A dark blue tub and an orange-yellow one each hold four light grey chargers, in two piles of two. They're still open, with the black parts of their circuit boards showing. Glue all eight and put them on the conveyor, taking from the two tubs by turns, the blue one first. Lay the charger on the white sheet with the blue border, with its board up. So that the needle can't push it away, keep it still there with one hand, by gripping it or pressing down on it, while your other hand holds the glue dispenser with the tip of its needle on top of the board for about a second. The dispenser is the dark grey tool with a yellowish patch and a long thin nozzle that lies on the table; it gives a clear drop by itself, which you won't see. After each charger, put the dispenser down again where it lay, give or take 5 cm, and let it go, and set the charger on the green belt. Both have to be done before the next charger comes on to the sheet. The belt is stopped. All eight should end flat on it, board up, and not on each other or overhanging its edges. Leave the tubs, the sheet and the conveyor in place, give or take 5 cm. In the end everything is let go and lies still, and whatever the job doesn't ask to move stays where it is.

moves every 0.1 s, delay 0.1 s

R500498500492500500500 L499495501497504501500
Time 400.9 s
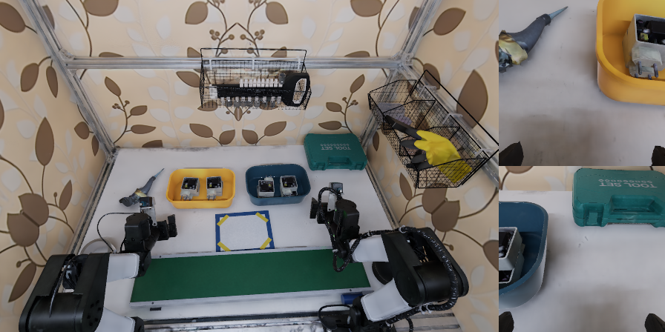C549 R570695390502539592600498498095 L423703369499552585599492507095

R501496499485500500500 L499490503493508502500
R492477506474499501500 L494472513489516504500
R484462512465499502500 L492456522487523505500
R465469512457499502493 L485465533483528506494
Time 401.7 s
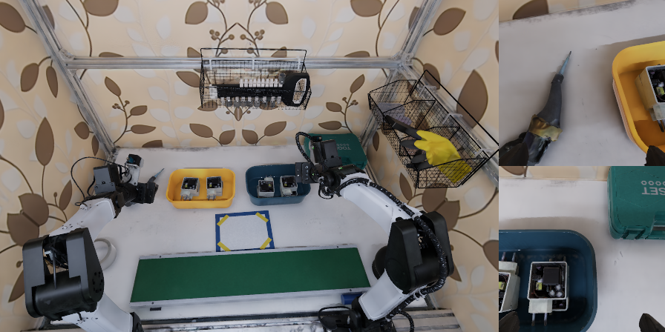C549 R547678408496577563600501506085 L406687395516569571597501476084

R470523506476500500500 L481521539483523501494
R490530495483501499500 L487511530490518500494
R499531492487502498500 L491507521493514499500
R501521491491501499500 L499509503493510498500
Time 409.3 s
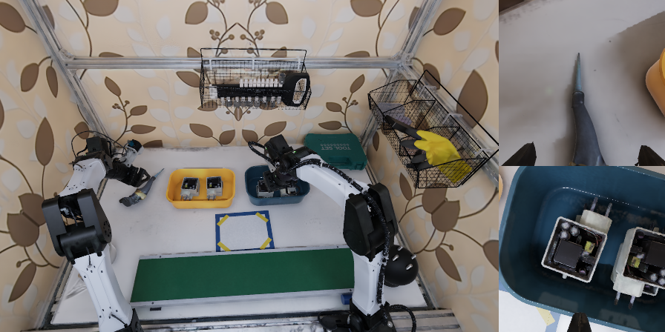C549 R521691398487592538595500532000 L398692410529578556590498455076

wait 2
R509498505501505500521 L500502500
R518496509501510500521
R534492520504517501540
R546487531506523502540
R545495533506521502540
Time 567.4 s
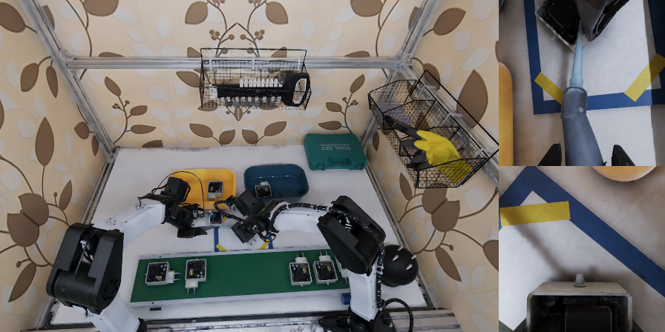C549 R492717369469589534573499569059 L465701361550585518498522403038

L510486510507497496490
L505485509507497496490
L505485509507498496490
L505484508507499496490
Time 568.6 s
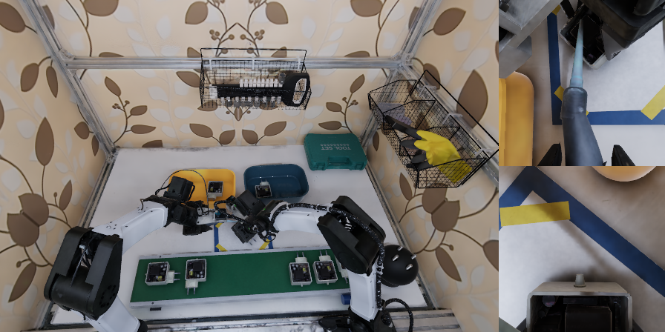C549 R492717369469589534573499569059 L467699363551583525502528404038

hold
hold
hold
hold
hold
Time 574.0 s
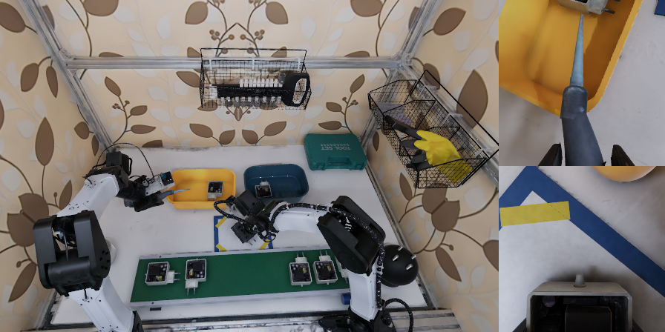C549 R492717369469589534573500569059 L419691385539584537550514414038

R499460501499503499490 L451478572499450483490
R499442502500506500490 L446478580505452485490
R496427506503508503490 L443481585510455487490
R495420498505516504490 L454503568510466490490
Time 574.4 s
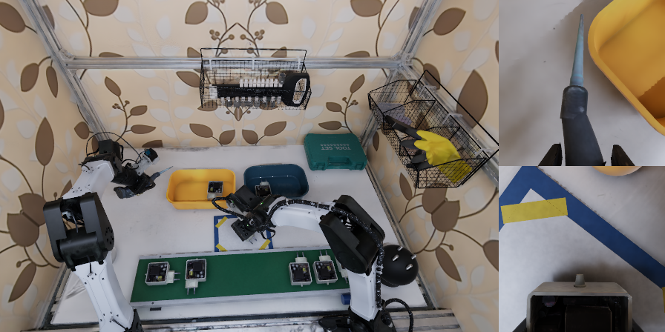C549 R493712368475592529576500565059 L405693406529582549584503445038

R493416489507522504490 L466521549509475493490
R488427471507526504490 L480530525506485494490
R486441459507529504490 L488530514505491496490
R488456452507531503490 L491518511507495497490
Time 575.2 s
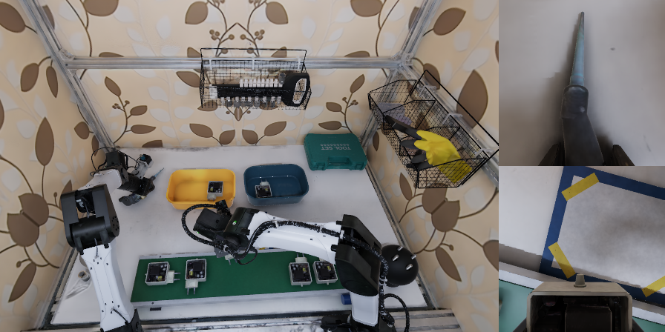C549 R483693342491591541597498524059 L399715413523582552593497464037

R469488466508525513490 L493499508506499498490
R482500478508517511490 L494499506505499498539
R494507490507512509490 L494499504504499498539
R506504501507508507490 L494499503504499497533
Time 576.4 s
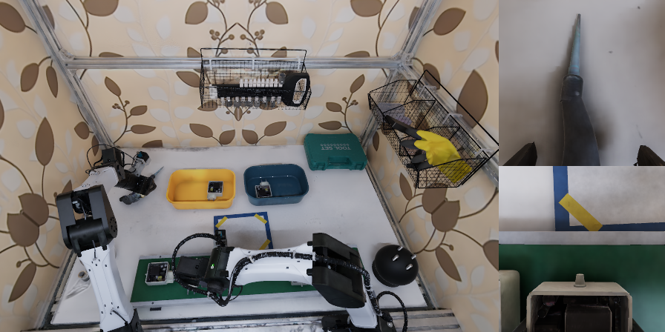C549 R480705330496589545600503503059 L398705411523582553593497463075

R498477506505500505490 L501465494506504498500
R498485504503500503490 L502481495503503497500
R499493502 L502486495502502497500
L502485497503502497500
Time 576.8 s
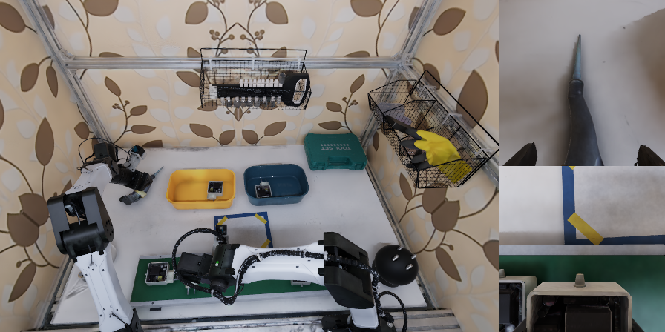C549 R479698331492587549600508503059 L397700410524580554592498461075

L501485498504502497500
L500484499504501498500
L500484500504501499500
L500486502503500500500
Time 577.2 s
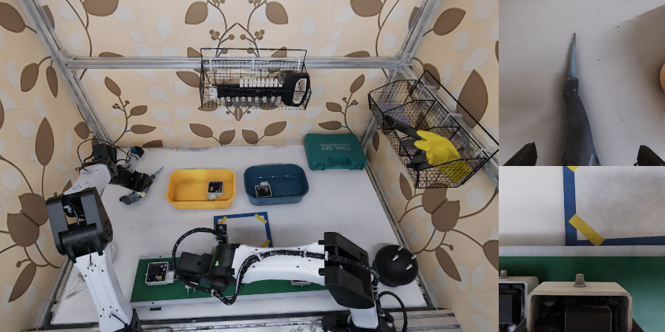C549 R479698331491587549600508503059 L398698409526579555592497460075

R500502499 L501493501
R501502499
R501502499 L500503501
R501503499 L500503500
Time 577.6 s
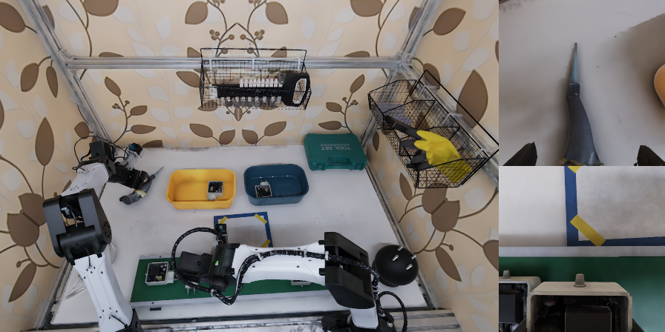C549 R478698331491587549600508503059 L398696409527578557592498460075

R500503499 L500503500
R500503499 L500503501
R500503499 L500502501
R500502499 L500502500
R500502499 L499502500
R500502499 L499502500
R500502500 L499502500
R500507499499500498490 L500502500
R501512499499500497490 L499502500
R502519499498500495490 L499502500
R503524499498500494490 L499502500
R503524499498500494490 L499502500
R503522499498500494490 L499502500
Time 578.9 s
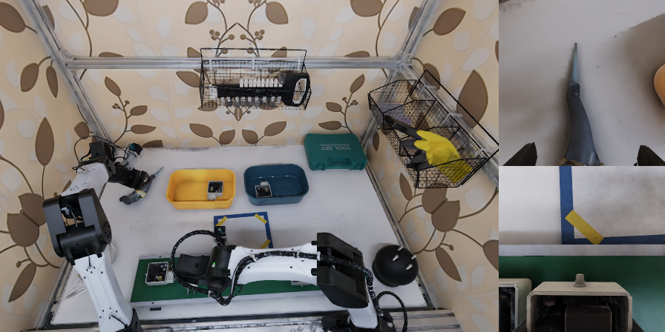C549 R479704331497587548600502503059 L398696409527578557592498460075

R504520499498500495490 L499502500
R503520499498500495490 L500502500
R502514499499500497515
R502510499499500498515
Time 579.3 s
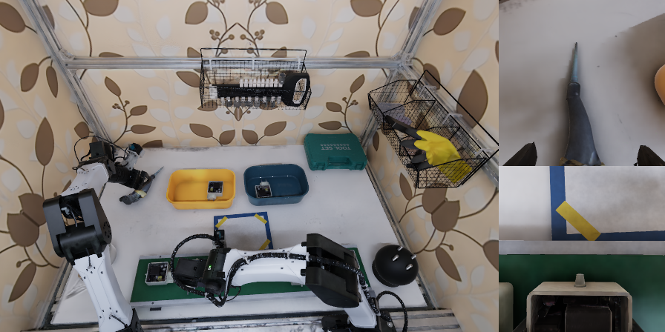C549 R480707331499588548600499504059 L398696409526578557592498460075

R501506499499500499514
R500501500500500500500
R500491500500500503500
R499480500501500506500
R497457501501499510500
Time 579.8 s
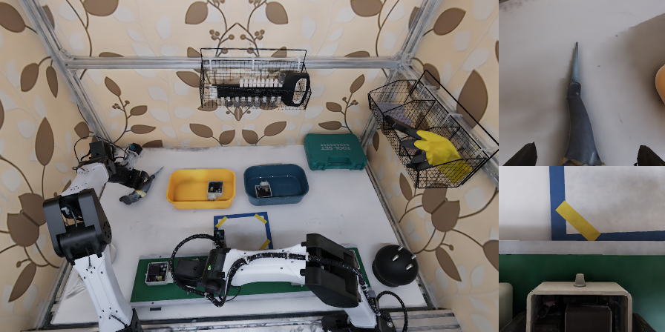C549 R480707331499588548600499504073 L397696409526578557592498460075

R496435501502498513500
R505437517499496510500
R514449531496494504500
R532477550492494497500
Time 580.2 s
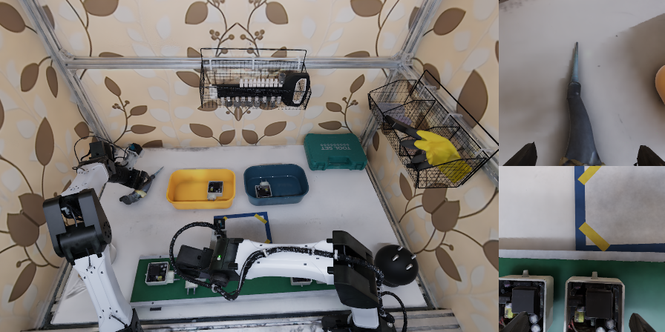C549 R478687336486586549599513506073 L397696409526578557592498460075

R542498558490494493500
R545506559488492492500
R543506557488491494500
R538505556488490495506
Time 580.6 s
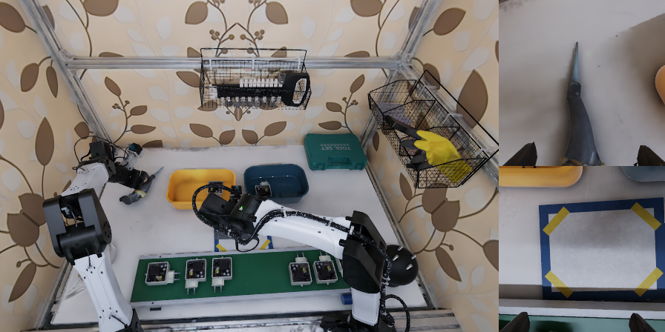C549 R493687360494591542600506503073 L397696409526578557592498460075

R535507556488490495506
R535513555486490494505
R538517553485490493500
R536517556486491495500
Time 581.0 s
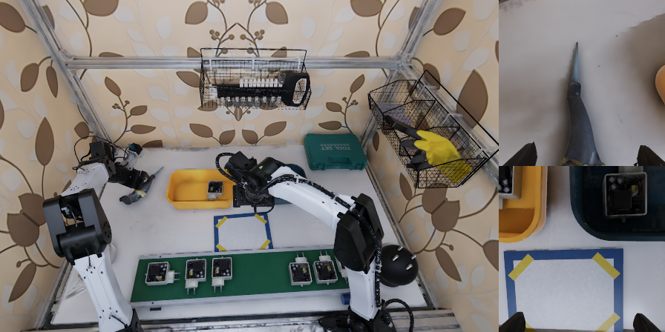C549 R505686383496594534600502506079 L397696409526578557592498460075

R533515559488492497500
R522521553492494499500
R514528544495495500500
R507536516493496499500
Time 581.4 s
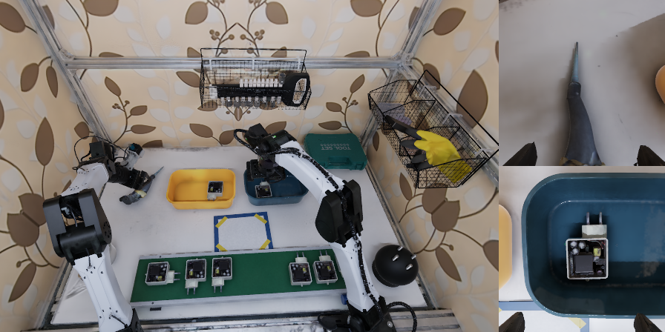C549 R516690407498595531600500506079 L397696409526578557592498460075

R501539498491496499500
R497529491492496500500
R495521493494497501500
R495516496496498501500
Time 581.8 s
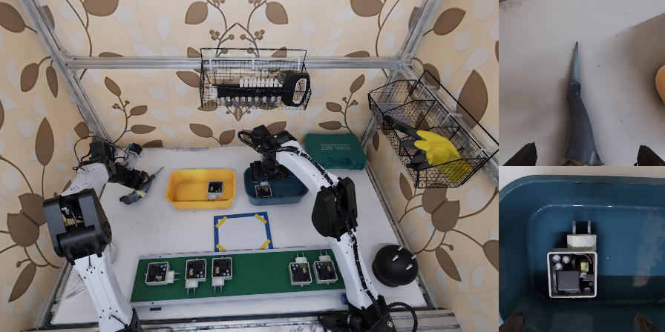C549 R517695407499596527600498509079 L397696409526578557592498460075

R495515496497499501500
R495515496497499501500
R495515496497499501500
R496512497497499501500
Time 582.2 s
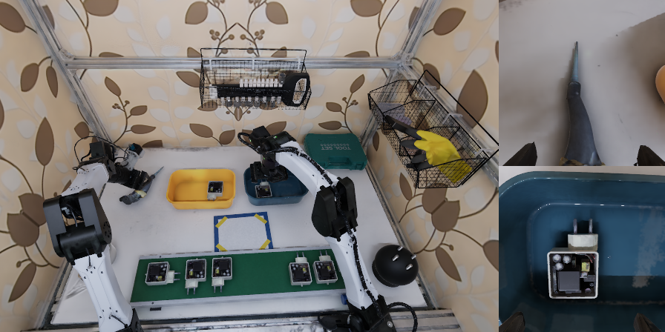C549 R517697406499597526600499509079 L397696409526578557592498460075

R496508498
R497506498
R498503498
hold
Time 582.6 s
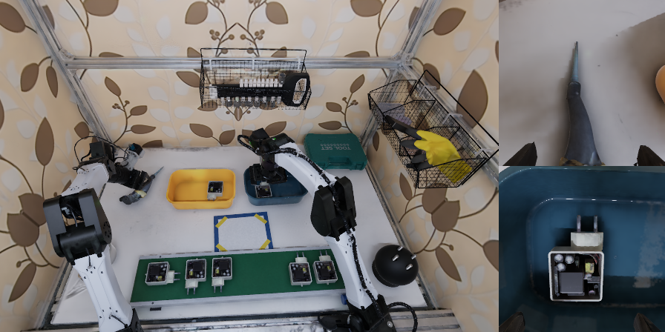C549 R516699406498597524600500509079 L397696409526578557592498460075

hold
hold
hold
hold
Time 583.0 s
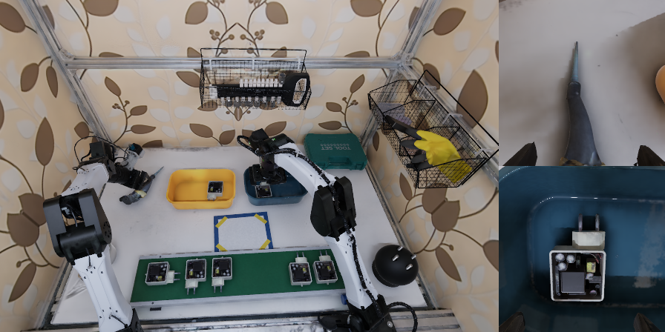C549 R516699405498597524600500510079 L397696409526578557592498460075

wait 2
R499507505499500500500
R497516510498500501500
R497527514
R498534515
R501533510498501501500
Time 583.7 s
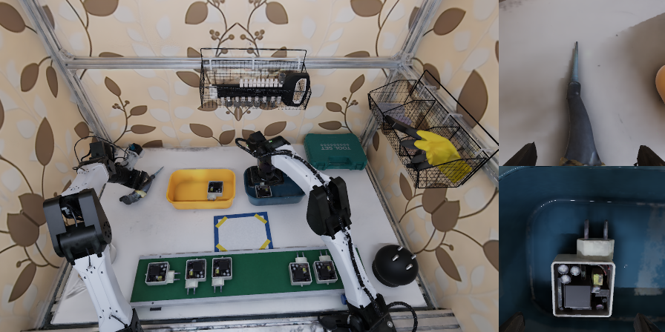C549 R514709407498598520599499511079 L397696409526578557592498460075

R502531507499501500500
R504524504
R505520503499501500500
R505512505
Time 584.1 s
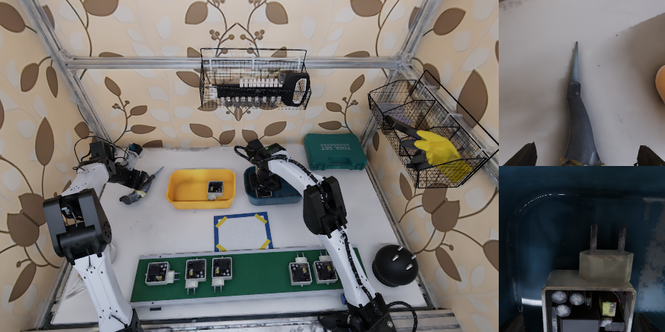C549 R514716407499598518599499511079 L397696409526578557592498460075

R504506506
R504503505
R505503504
R505503503
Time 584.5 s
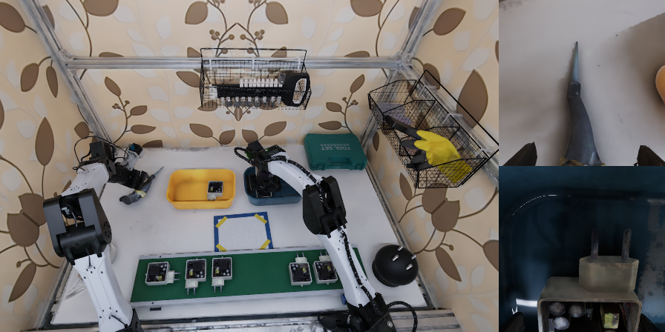C549 R514717408498598519599499511079 L397696409526578557592498460075

R505503503
R505503503
R503502502
hold
hold
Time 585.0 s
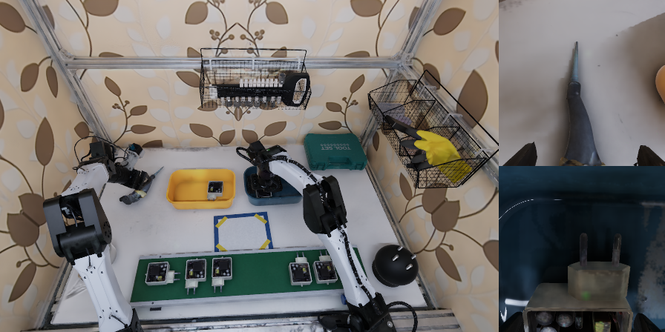C549 R515718408499598518599499510079 L397696409526578557592498460075

R498497500
R499497500
R499497501
R499497501
R499497501
R499497500
R499498500
R499498500
R500498500500500500487
R500498500500500500487
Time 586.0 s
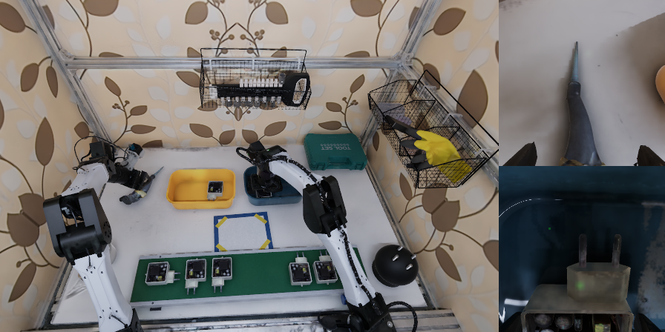C549 R515718408499598518599499510075 L397696409526578557592498460075

R500498500500500500460
R500499500500500500460
R501500499500500500460
R500500499500500500460
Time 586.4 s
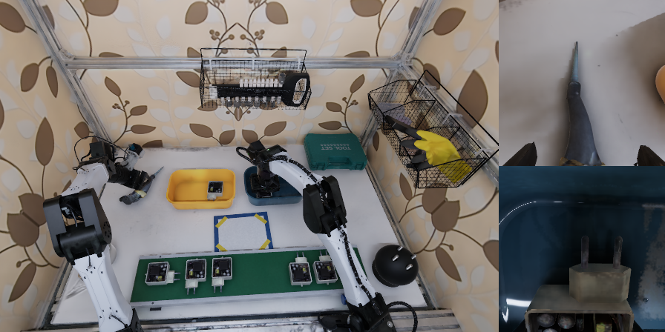C549 R515718408499598519599500510059 L397696409526578557592498460075

R500500499500500500460
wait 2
R501488499502500500490
R502476499504500499490
R502450500508500500490
R502423501513500500490
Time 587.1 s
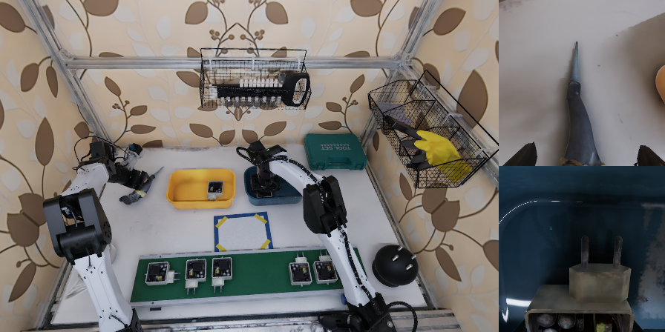C549 R516717408499598518599499510059 L397696409526578557592498460075

R495407496515495502490 L498506508503500501500
R487402490516489502490 L497512515505499501500
R475427466510478501490 L498528516503498501500
R467456443502470499490 L500542514
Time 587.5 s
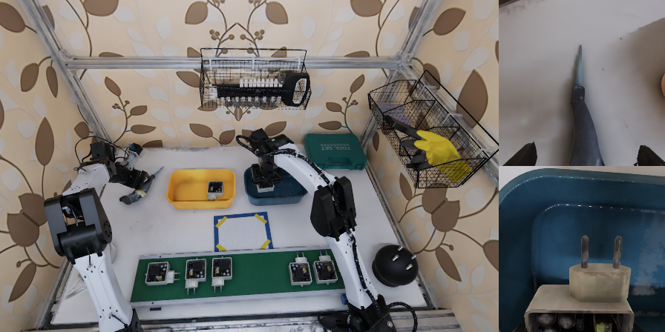C549 R513693405495595529598500518059 L397699412525577559592500461075

R460480429498464498490 L503543510499499500496
R452491429497461499490 L505538508
R450503439500464502490 L504523507500500500495
R450510450503468505490 L502513506
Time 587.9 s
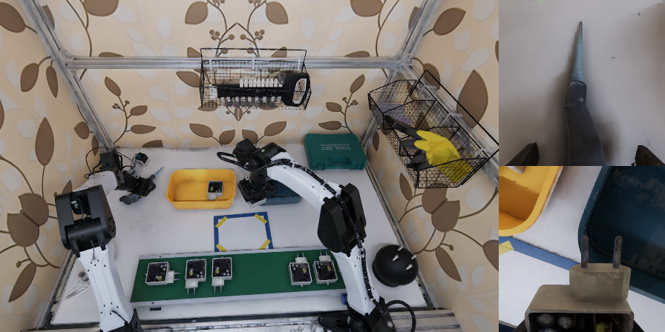C549 R499693380490598519585498553059 L398714413526578556592497461071

R468529464502479504490 L500504505
R483544477501487503490 L500500504
R495541490500494502490 L501500503
R499530498501498502490 L501501502
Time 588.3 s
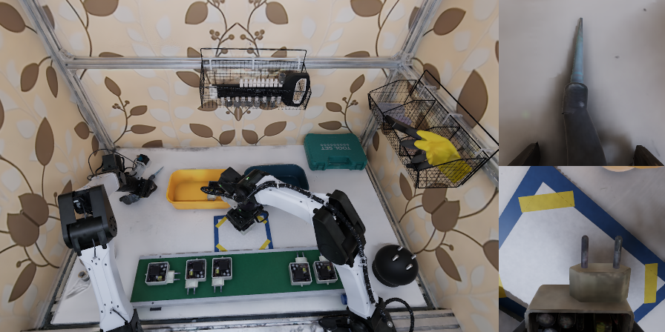C549 R495709365491599511573499569059 L398715414526578557592498462070

R494511506503499504490
R493504507503500504490
R495501506502500503490 L501502501
R497501504
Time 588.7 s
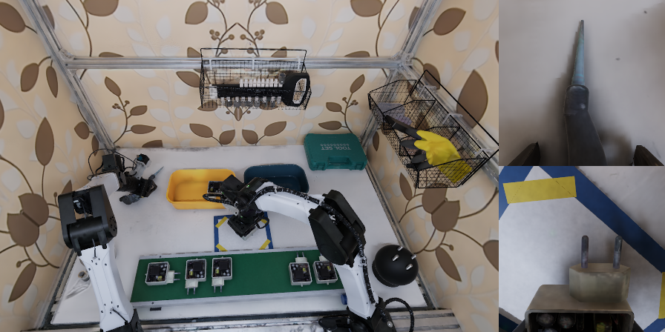C549 R494711366489599513572499569059 L398714414526578558592498462070

R498501503
R498501502
R499501502
hold
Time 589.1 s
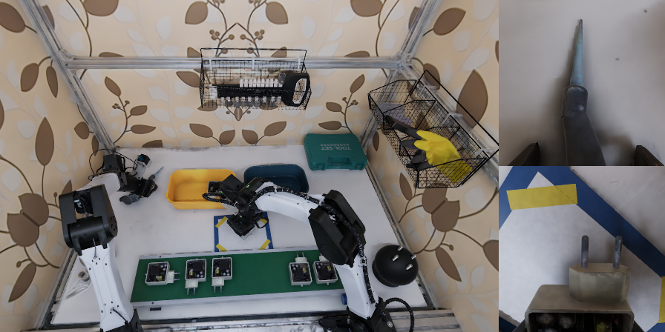C549 R493711366487598513572500569059 L398715414526578557592498462070

hold
hold
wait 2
R498508501501500500490
R496515503502500501490
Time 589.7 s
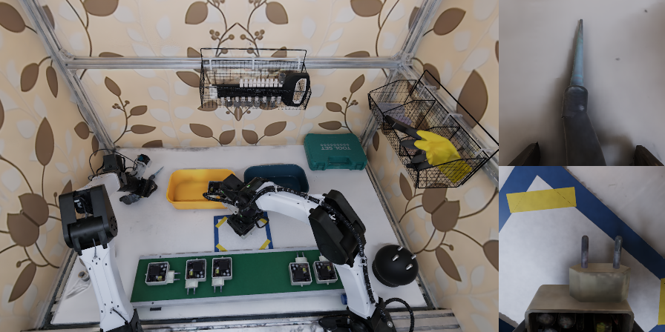C549 R493712367487598514572500569059 L398715414526578557592498462070

R498520502
R499523501501500500490
R500519500500500499490
R500515501
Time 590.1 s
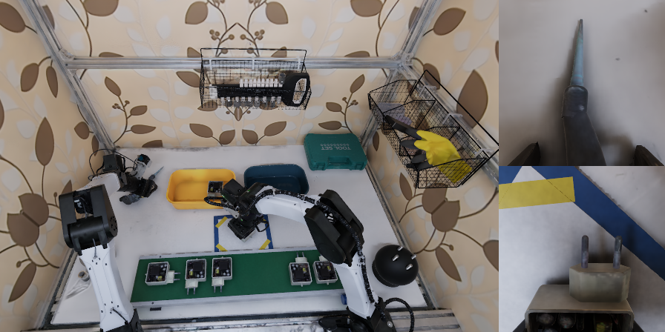C549 R494717366487598513572500569059 L398715414526578557592498462070

R499508501 L500499500500500500460
R499505501 L500499499500500500460
R499505501 L500500499500500500460
R499505501 L499501499499500501463
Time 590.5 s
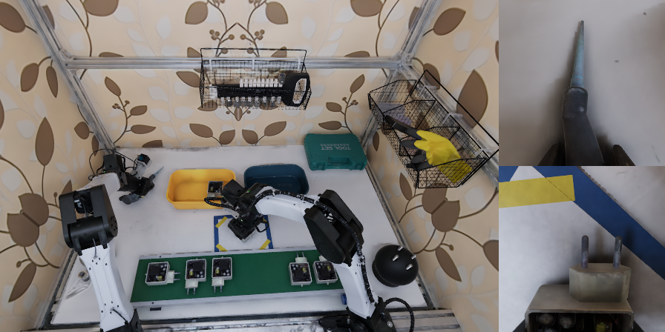C549 R494717366487598513572500569059 L398715414526577558592497462038

R499505501 L499501499499500501463
R499505501 L499500499499500501463
R499505501 L500491497
R499505501 L500482495497500500490
R499505501 L501456496498501501490
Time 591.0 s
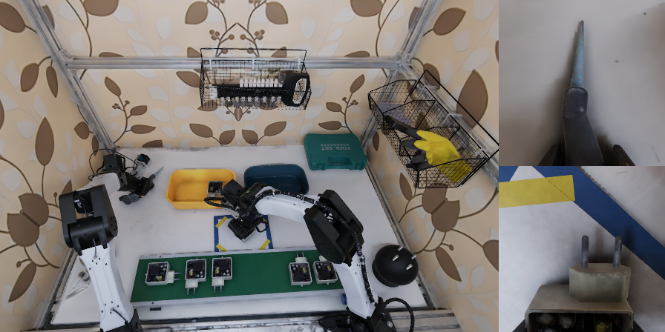C549 R494717366487598513572500569059 L398715414526578557592497462038

R499504501 L501430498500502501490
R499504501 L510411490507512505490
R499504501 L519394484515522509490
R499504501 L535403464521534513490
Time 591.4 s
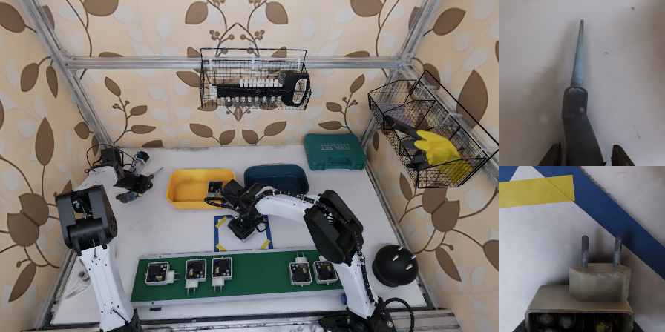C549 R494717366487598513572500569059 L399705410527582550590497457038

R499504501 L548422448523542514490
R499504501 L558449435521548514490
R499504501 L559464437520550514490
R499504501 L556468443522550514490
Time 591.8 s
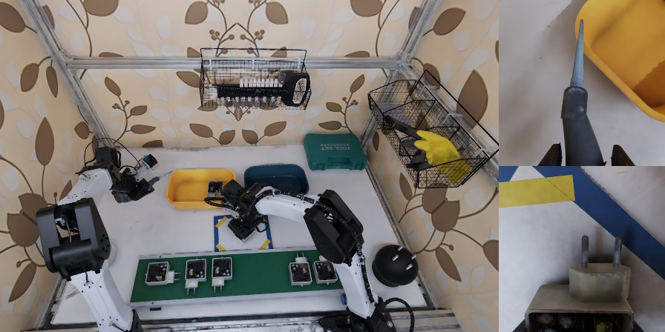C549 R494717366487598513572500569059 L413693390535582546565514426038

R499504501 L555465445525549514490
R499504501 L558466454527543511490
R499504501 L563469462527538509490
R499504501 L571487473522529504490
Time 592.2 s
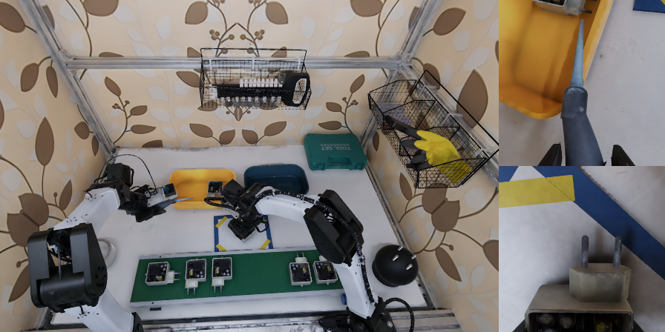C549 R494717366487598513572500569059 L434691369543582538521531407038

R499504501 L576503480517522500490
R499504501 L572509488512515498490
R499504501 L566507496510509497490
R499504501 L549495507511504496490
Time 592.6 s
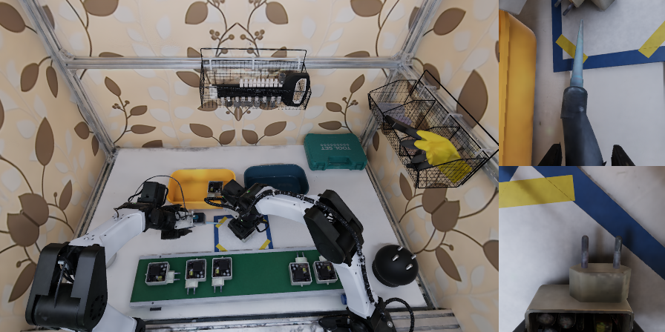C549 R494717366487598513572500569059 L455700359549582529501532405038

R499504501 L537492512510501496490
R499504501 L521489513508499496490
R499504501 L511488512507498496490
R499504501 L507485512507499495490
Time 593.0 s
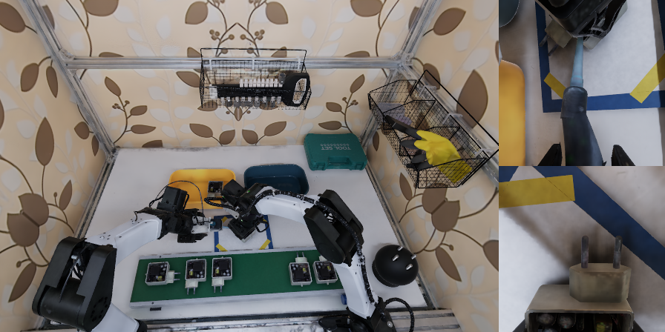C549 R494717366487598513572500569059 L463702360549582530500535406038

R499504501 L506485511507499495490
R499504501 L506484510507500495490
R499504501 L506485510506500495490
R499504501 L506485508506500496490
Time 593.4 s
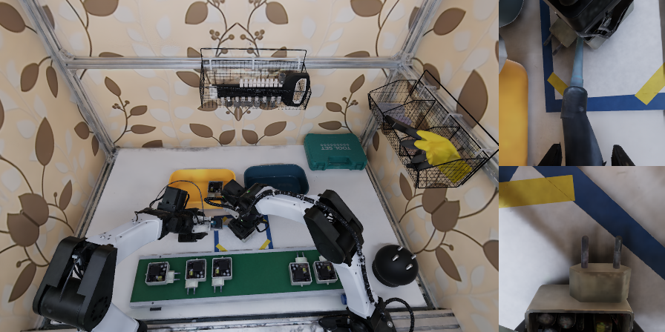C549 R494717366487598513572500569059 L463701361549581532501537407038

R499504501 L505487506505501496490
R499504501 L505488504504501497490
R499504501 L504490502503501497490
R499504501 L503492501
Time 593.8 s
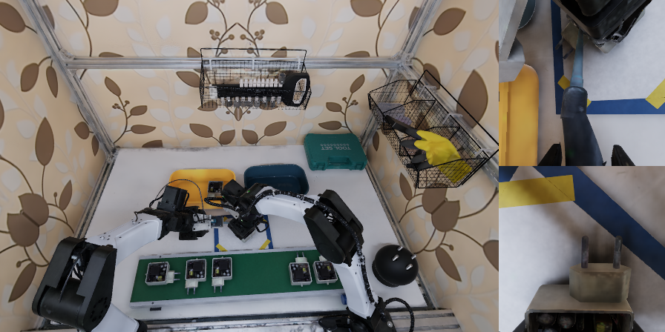C549 R494717366487598513572500569059 L464699363551578536502540408038

R499504501 L502495500
R499504501
R499504501
R499504501
